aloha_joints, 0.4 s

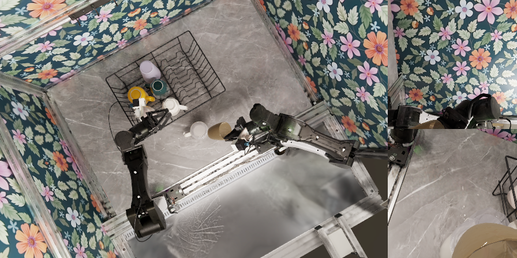R joints 39 44 46 -40 -39 -48, 120 -79 243, 9 87 -49, 94 8 32, 6. L joints -9 86 48 41 74 -95, 318 84 283, 9 -100 -1, 3 0 100, 88. Camera 170 44 1216, 5 -2 -100, -48 -87 0
[-0.161, 1.499, 0.845, 0.720, 1.299, -1.662, 0.92, 0.673, 0.765, 0.801, -0.700, -0.680, -0.835, 0.06]

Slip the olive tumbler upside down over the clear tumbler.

[-0.161, 1.499, 0.845, 0.720, 1.299, -1.662, 0.93, 0.629, 0.906, 0.773, -0.273, -0.751, -0.836, 0.00]
